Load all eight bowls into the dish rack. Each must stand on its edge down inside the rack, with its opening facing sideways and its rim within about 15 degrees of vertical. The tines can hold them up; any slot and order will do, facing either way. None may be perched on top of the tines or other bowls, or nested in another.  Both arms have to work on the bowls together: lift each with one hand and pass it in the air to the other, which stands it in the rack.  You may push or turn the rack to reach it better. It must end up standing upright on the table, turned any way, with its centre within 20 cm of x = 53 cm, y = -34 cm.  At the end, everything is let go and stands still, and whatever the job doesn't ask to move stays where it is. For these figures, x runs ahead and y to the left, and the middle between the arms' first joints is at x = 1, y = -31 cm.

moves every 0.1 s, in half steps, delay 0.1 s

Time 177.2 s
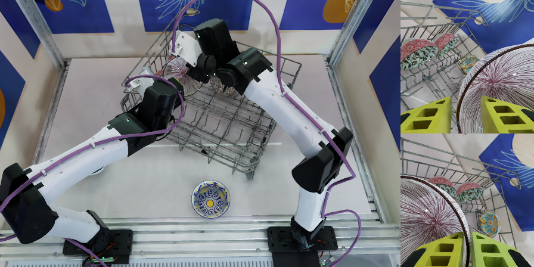C559 R492646397458556571549448570005 L477662386509535593571432519024

R503498514506496495496 L500500478496504506500
R505502522505498497496 L496490457496504506500
R505512536506500490496 L496500430489508505500
R506524546508502480496 L493516416482512505500
R508536555509504473496 L492534414478512505500
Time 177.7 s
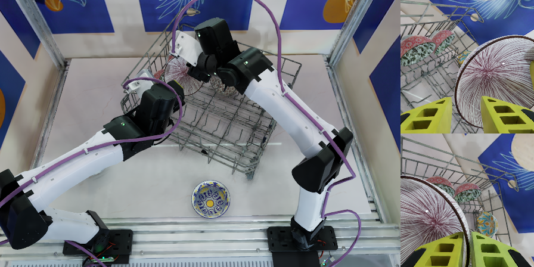C559 R492645398458555572546445569005 L478658379514535593571431515024

R508554556505506466496 L491568417469512509505
R509566554505508462496 L499594418463516510505
R514564549504508460496 L502602420461516511500
R517564543503508458496 L501602419460516509500
R516560541503508458496 L501596419460516509500
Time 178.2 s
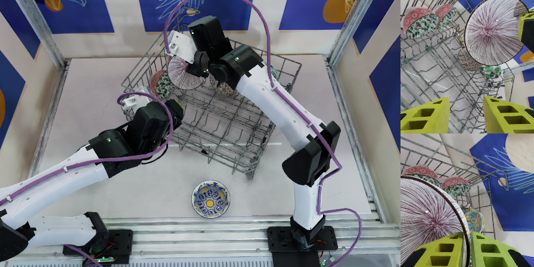C559 R493648405468555577539434564005 L479663364524545586571432516028

R517560538503508458496 L499594420460516509500
R518564536502508456496 L499596420460516509500
R518568536501508454496 L498598416460514509500
R517566534501508454496 L498596416460514509500
R516566532501508454496 L496596417460512509500
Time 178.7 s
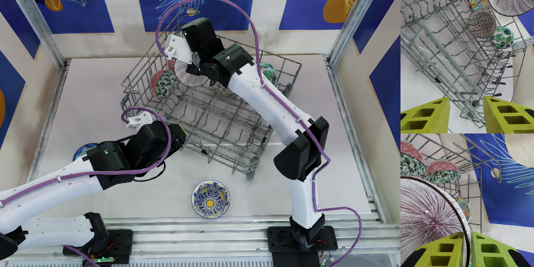C559 R495653411481555581528424558005 L482674350534560573573434519028

R515566529501508454496 L494594418458512510500
R512564528501508454496 L492594419458510510500
R510564529501508454496 L492594419458510510500
R511564530503508453496 L491596417458510510500
R515564529504508455496 L491594420461510511500
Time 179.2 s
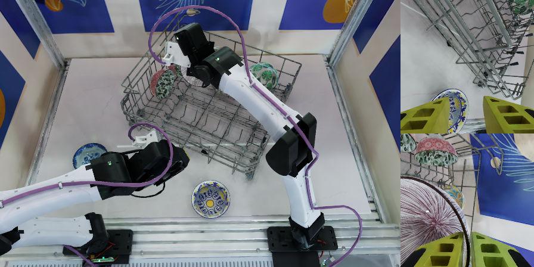C559 R497658415495554584514417554005 L485686336541572556574438525028

R513562529504508455496 L492594419459508512500
R511564530504508455496 L493592420459508512500
R510574529502508456496 L492588428461506511500
R507570523501508462496 L488574446469504514500
R507568519501508466496 L492570457472502512500
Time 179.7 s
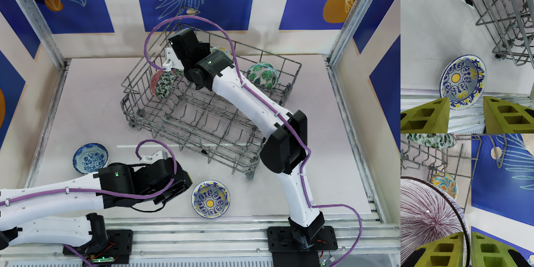C559 R499662419507550587500413550005 L487698323545581537577444531028

R509570518499508467496 L495566464477502512500
R508576516497506468496 L496568466479504511500
R507580514495506469496 L498560470480504510500
R506580512494506470496 L499552476484502508500
R506574512493506472496 L500548478486502507500
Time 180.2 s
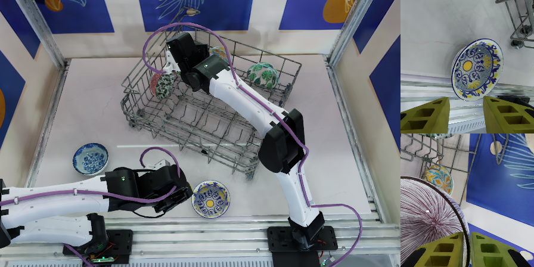C559 R499664422512545588493412546005 L488704318545585528578448534028

R505572511494506474496 L496548479487502509500
R506570508494506474496 L494546480487500509500
R506570508494506476496 L494546480487500509500
R506570508493506477496 L493544481488500511500
R505570506491506478496 L490540485490500512500
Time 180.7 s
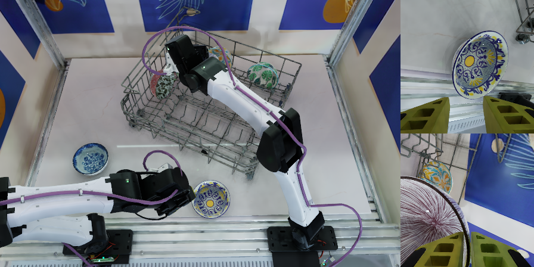C559 R500666423515543589490411545005 L489707316546585524578448536028

R506568504491506478496 L489536488490500512500
R505564502492504479496 L486532489492500511500
R505560502492504479496 L486534489492500511500
R505560502493504481496 L484534490493500513500
R504554500492504484496 L484532490493500513500
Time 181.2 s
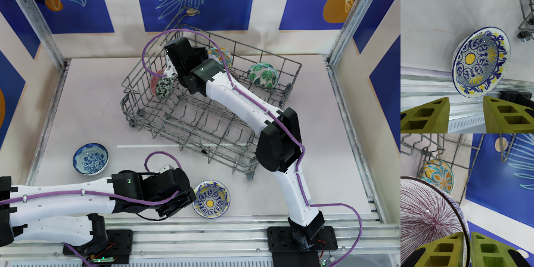C559 R500668423518543588487412546005 L490708315546586523578449536028

R504542500494502488496 L485528492494500510500
R504520500496502493496 L488518495495500507500
R504502498 L491510496
R504494498 L495504498
R502494499 L496502500
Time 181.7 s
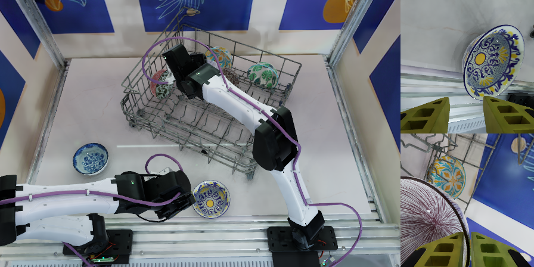C559 R500675424522545587482414549005 L489712314543588520580452537029

R500494500 L494502501
R499494498 L496502500
R499494498 L495502498
R500496500
R502494499
R502494499
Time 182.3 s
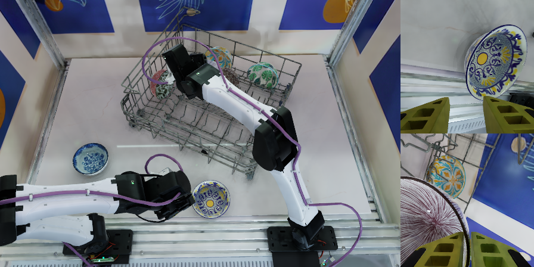C559 R500675423522545587482414549005 L488712314542589519580453537029

R500494500
R500494500
hold
hold
hold
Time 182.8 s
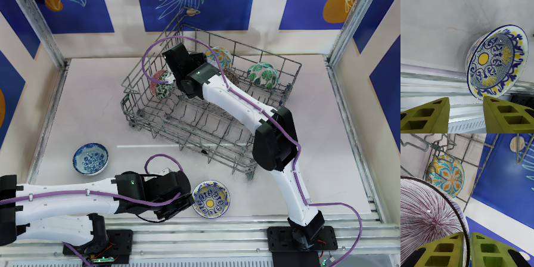C559 R500674423522545587482414549005 L488712314542589519580454538029

hold
R499520498496498500496 L506506504
R498540496491496500496 L511514504501500502500
R496552497491496500496 L514520506
R496564497491496500496 L520522508
R495566498494496501496 L530526511502500499500
R494560501498496505496 L538534512
R493554504502498508496 L539540514
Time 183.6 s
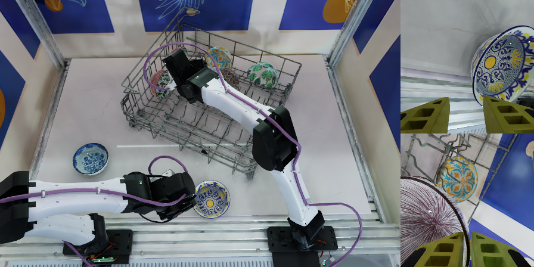C559 R501682422523548585479418552005 L489717314537591518583459538029

R491550505503498510496 L539536516503500492500
R491544509505498509496 L534528514504500491500
R491546509505498509496 L530520511504500491500
R494550510503498510496 L525510510504500491500
R496556509502498508496 L521506510504500491500
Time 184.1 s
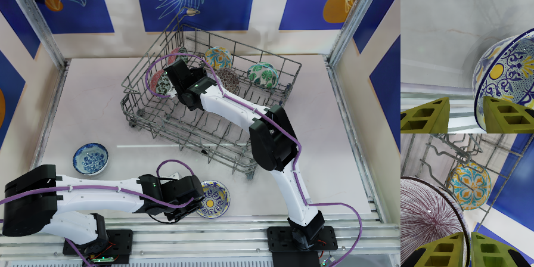C559 R501691422523548585479417552005 L493724315536592518583460538029

R496556511501498506496 L515504508504500494500
R496558511501498506496 L512502505502500495500
R496554509 L510502506503500496491
R496548506 L510502506502500495491
R496536506 L510502506502500495476
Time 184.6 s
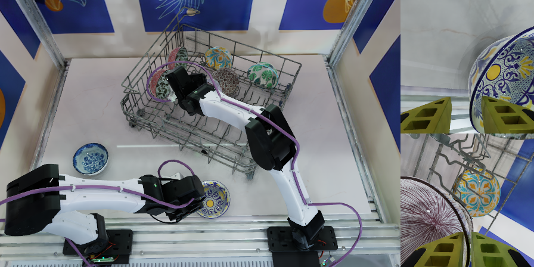C559 R500697423522547585480417551005 L494725315537591518583458538023

R497528504 L507502505503500496481
R497526504 L504500503502500499495
R499526503
R501528502 L498504501
R501528502 L498502501
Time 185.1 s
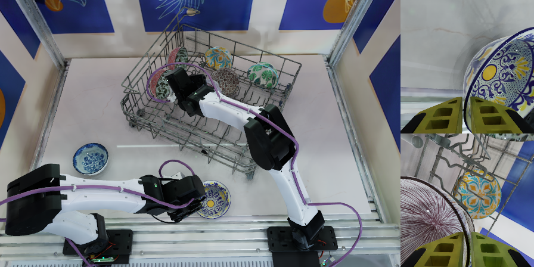C559 R500698423521547586481416550005 L495725316540590518582456538005

R501524502 L496502502
R501518502 L496502502
R500512500 L496502502
R502512499 L496502502
R502512499 L496492502
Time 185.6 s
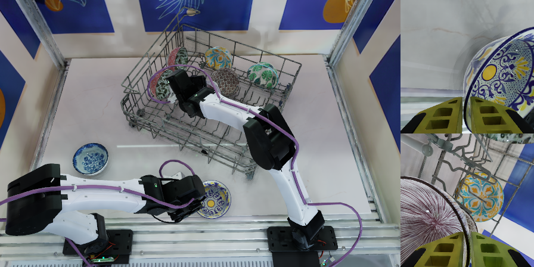C559 R499700424520546586482415550005 L495725316540590519581456538005

R504512498 L496482502
R504512498 L496472502
R504512498 L496462502
R504512498 L499456503
R504512498 L502452504
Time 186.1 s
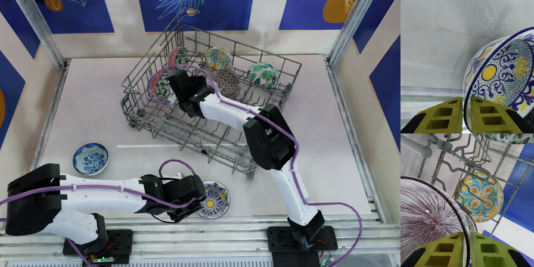C559 R499700424520546586482415550005 L494724316538591518582458538005

R504510498 L504448503
R504510498 L507444505503500492497
R504510498 L512440505504500491497
R504510498 L517438507505500488497
R504510498 L522440509506500486497
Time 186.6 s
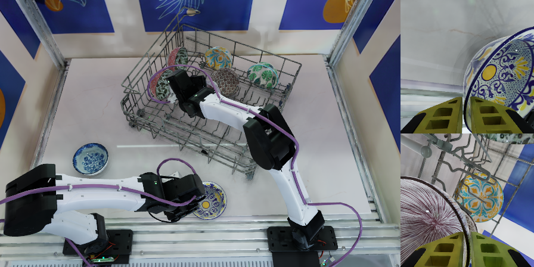C559 R499700424520546586482415550005 L492723315533593516584463539005

R503510496 L525442510505500484497
R503510496 L525446510505500484497
R503510496 L528446511507500483497
R501510497 L528446511507500483497
R503510496 L528446511507500483497
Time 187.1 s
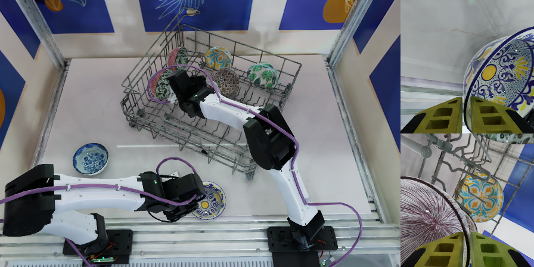C559 R499700424520546586482415550005 L491722315532593516585464539005

R503508496 L525454510505500484497
R503508496 L516472505504500491497
R504508498 L504492503
R503508496
R503508496
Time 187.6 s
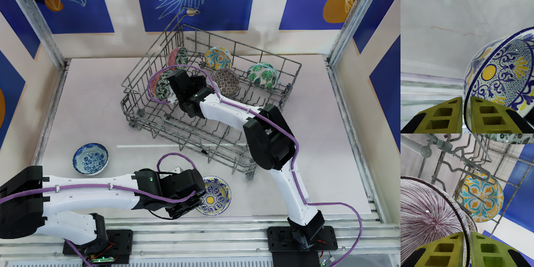C559 R499700424520546586482415550005 L495716316539590519582457538005

R503510496
R503508496
R504502498
R504496498
R507496496
R511496495
R511500495
R511502495
R511502495
R511502495
R511502495
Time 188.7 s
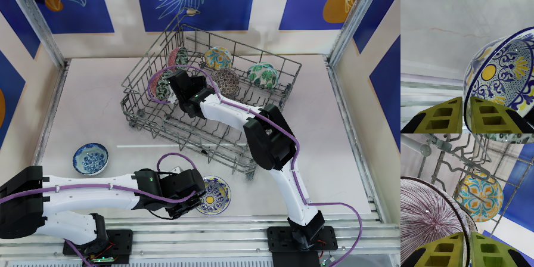C559 R499700424519546587482415549005 L495716316539590519582457538005

R511502495495500496496
R511502495495500496496
R511502495495500496496
R511502495495500496496
R511502495495500496496
R511502495495500496496
R511502495495500496496
R511502495495500496496
R511502495495500496496
R511502495495500496496
R505494497495500496496
R500484500495500496496
R504480500495498494496
R507474501493498490496
R508476498495500491496
R509474495497500490496
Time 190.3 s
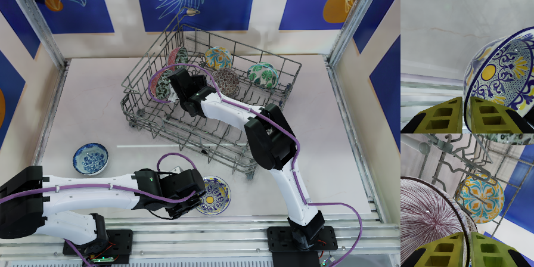C559 R500700424518548586482416551005 L495716316539590519582457538005

R507482496500500491496
R508488498500502491496
R508492498500502491496
R508498498500502491496
R508504498500502491496
R508508498500502491496
R509506500500502491496
R508506498500502491496
R508506498500502491496
R508506498500502491496
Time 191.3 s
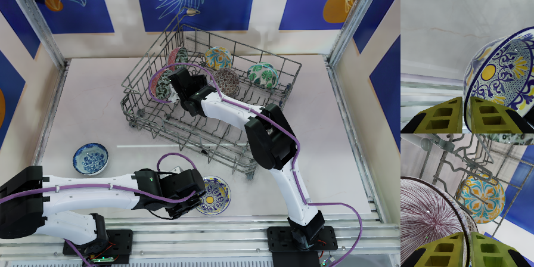C559 R500700424518549585481416552005 L495716316539590519582457538005

R508506498500502491496
R508506498498502492496
R508506498498502492496
R510506497498502492496
R508506498499502494496
R508506498499502494496
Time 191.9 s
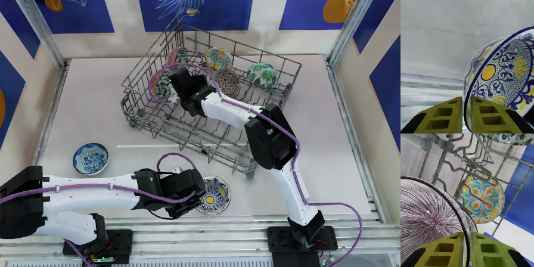C559 R500700424519548586481416551005 L495716316539590519582457538005

R507506496499502494496
R505506497
R505506497
R505506497
R504506498
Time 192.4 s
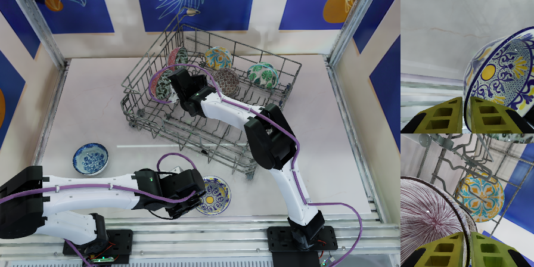C559 R500700424520547586480416551005 L495716316539590519582457538005

R504506498
R504506498
R504506498
R504504498
R504506498
R502506499
R502506499
R504506498
R502506499
R502502499497500499520 L496470502504500498497
R500500500497500499520 L493440504510500497497
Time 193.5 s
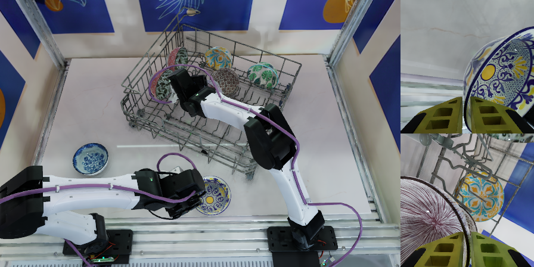C559 R500700424521547586480416551007 L495716316539590519582457538005

R498498501498498501515 L491432505512500496497
R483480497502496508500 L479418511520500494497
R478478491500496509500 L466416513527500495497
R478476491501496511500 L463432512524500499497
R462462470501496511500 L464434518529500499497
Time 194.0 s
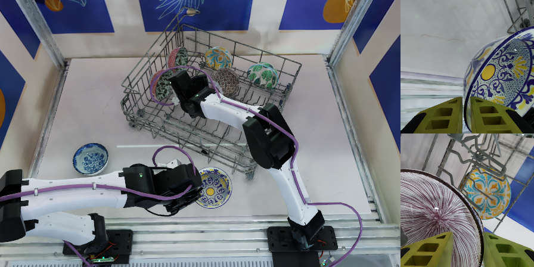C559 R502702424524547585476418552024 L494703318543586527580450534005

R446450447501496511500 L465434524531498500497
R444444443500496513500 L469442523529498499497
R447414435493490526500 L471432531533496494497
R457382432487484540500 L470424538539494493497
R474356432482482552506 L470416547544492493497
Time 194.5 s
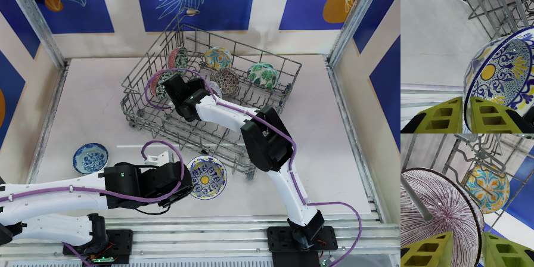C559 R501700418527548583474420554024 L490692322544580541579444526005

R475362446488484551507 L478434536533494494497
R473340455493486562500 L478432540535492494497
R465350475503490559500 L481454530525494496497
R461356486510492555500 L484464522520494494497
R462364497519496551500 L491470513512496494497
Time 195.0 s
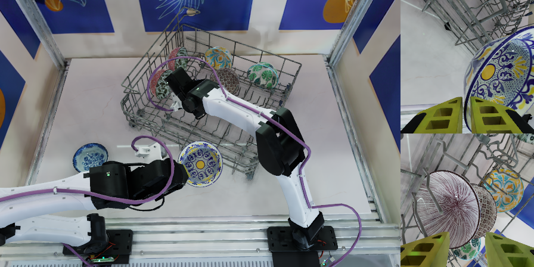C559 R503696409519565574476430568030 L487683327544571555578439517005

R471342488513494561500 L488452529521492492497
R469340491517496559500 L489454528521494492497
R470340493518496558500 L491458522518494491497
R462346501525498553500 L493464517512494489497
R460362500524498548500 L497470515511494490497
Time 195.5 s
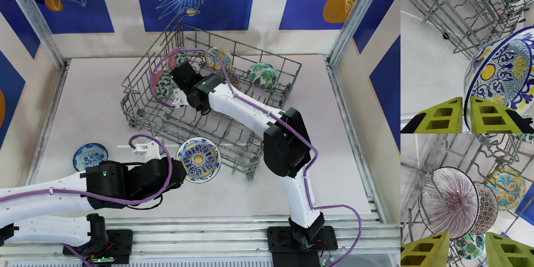C559 R504692407514570570480433571030 L486681329543569559578439513005

R468338489517496559500 L491448531520490487497
R468338489517496559500 L493448530520490487497
R473344491517496552500 L495452525518492486497
R486346480512494554500 L496444536525490487497
R494346465500492558500 L494434550532486488497
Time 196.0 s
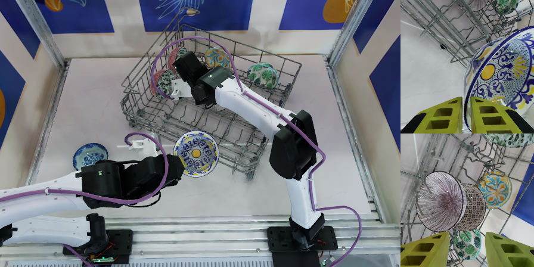C559 R502683405505571570489431571030 L484677332542564564578438511005

R494360470502492553506 L495440547528488488497
R493338461501492560506 L495432556531484486497
R485362465506494551500 L498444541525488487497
R485356454501492555500 L497436551529486487497
R488348446500490561500 L498434562533482490497
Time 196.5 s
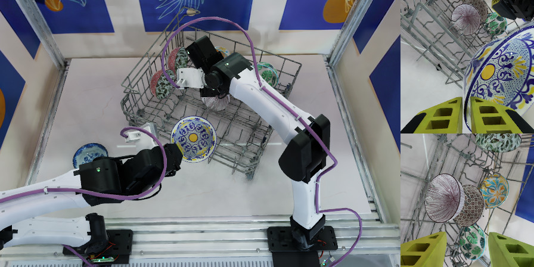C559 R505673401492576564499436577036 L483671339538555575577436507005

R487360453503492555500 L498444553529484490497
R489346447503492559500 L499444559531482491497
R484364454506492551500 L503456546525486492497
R479358446500490558500 L500460563529482494497
R479350437498488562500 L496464576529478496497
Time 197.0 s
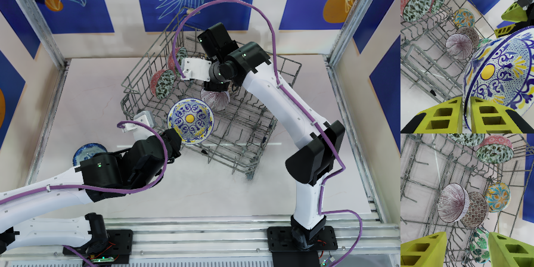C559 R506663395477579557509443582036 L482664348532542585576435504005

R481360445501490555500 L498472562525482496497
R475360441502490557500 L494482564526480498497
R470368437501488555500 L494488559524482499497
R467372440501488555500 L490498564522480500497
R466378450505490554500 L489506557519482502497
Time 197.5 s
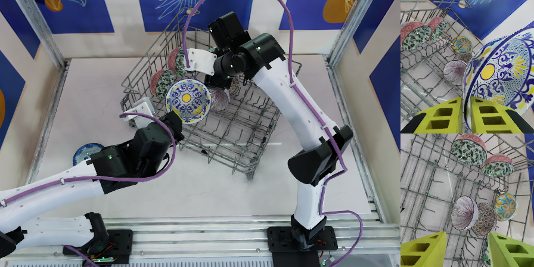C559 R504655390463578550517453587036 L480659360521531593576435504005

R456388448503488550500 L489510548516484501497
R443392441505482549500 L486512543515484499497
R435394434507476548500 L482514540513484498497
R432398432506474546500 L483516538511486499497
R432400433507474544500 L495508530510492497497
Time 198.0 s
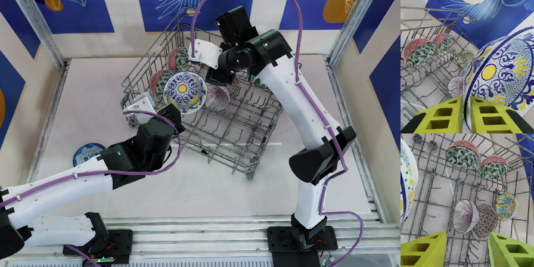C559 R505652391459576550526457587036 L477661368512525596578438506005

R433400435507476544500 L502504526511496495497
R432400436507476544500 L507506523510498493497
R439402441508478543500 L514506518509502491497
R448402450511480539500 L517502512509504491497
R451402453512482537500 L519500506508506489497
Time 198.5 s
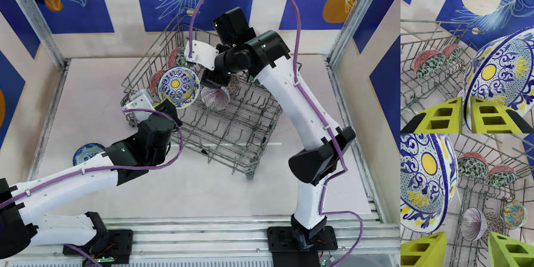C559 R501652389453576546526462589036 L473662372503522598580440510005

R455402456514482536500 L520500503506508490497
R455402456514482536500 L521502503504508489497
R455402456514482536500 L521502503504508489497
R455402456514482536500 L523502502504510489497
R459408460515484533500 L521502501504508489497
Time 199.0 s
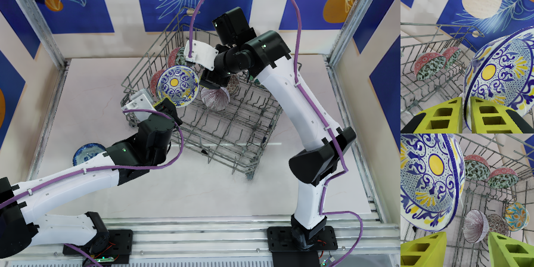C559 R499650386449574544525464590036 L474662373503520598579440510005

R478422482515492526500 L515504499503508492497
R498448505513500516500 L505502497
R503476514508502507500
R504502516
R507512514
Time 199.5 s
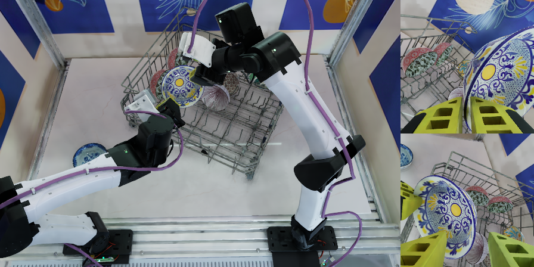C559 R493638381436563544523462589036 L476662373508518598577436506005

R506514512498504496500
R504514507
R503514505
R502514504
R502514504
R502514504
R502514504
R500514504
R499514503
R499512503
R499512503
R499510503
R501510502
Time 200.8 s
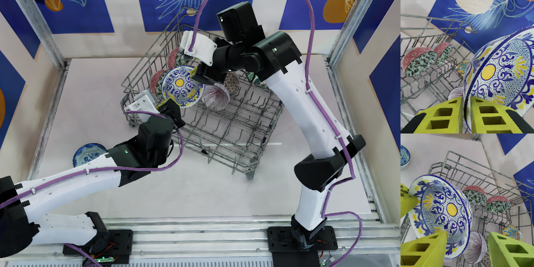C559 R494638382436563545524461589036 L476662373508519598577436505005

R500508500
R502506499
hold
hold
hold
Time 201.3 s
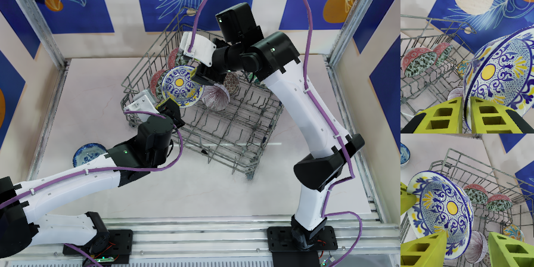C559 R494640382437564544524462589036 L476662373508518598577436505005

hold
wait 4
R494508505501502497500
R488516513501504497500
R484522517501506497500
R479522520501506497500
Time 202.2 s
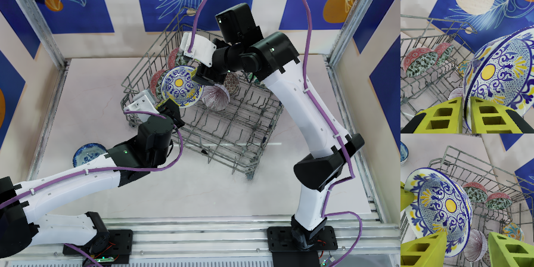C559 R495641383439565545525462589036 L476662373508519598577436506005

R478512518
R476502514505502504500
R476498510507500505500
R474498511505500506500
R474498511505500506500
